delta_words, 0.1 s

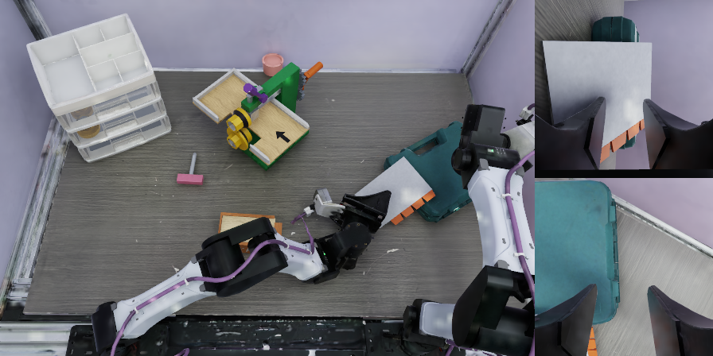R 454 791 446, 68 65 33, 47 -4 -88, 47. L 270 929 468, 39 9 92, 12 -99 5, 35. Camera 980, 0 87 49, 100 0 0

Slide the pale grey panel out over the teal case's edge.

R right 0 tipaway 0 open 1 L up 6 away 1 tipaway 0 open 1
